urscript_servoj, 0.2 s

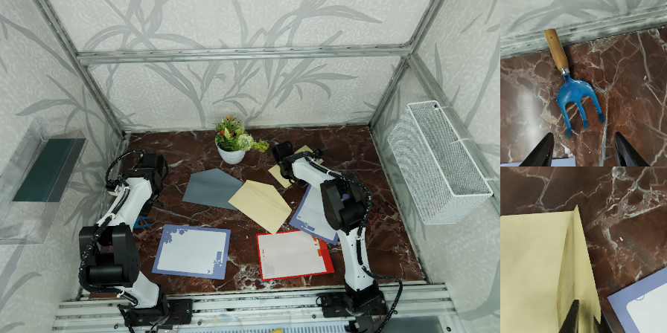R joints 23 130 96 -43 39 76, 473 -223 27, 39 -52 -76, -84 -55 -5, 13. L joints 1 96 71 -56 -32 -76, 322 390 112, 12 52 -85, 98 -21 1, 56. Camera -110 21 968, 55 -2 -83, -4 -100 -1
servoj([0.3952, 2.2657, 1.6734, -0.7572, 0.6784, 1.3205]) # right
rq_move(219) # right
servoj([0.0104, 1.6700, 1.2329, -0.9812, -0.5655, -1.3256]) # left
rq_move(105) # left

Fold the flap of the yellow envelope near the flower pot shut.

servoj([0.4019, 2.3164, 1.7769, -0.8354, 0.6766, 1.3160]) # right
rq_move(255) # right
servoj([0.1218, 1.6187, 1.0875, -0.7754, -0.5808, -1.2924]) # left
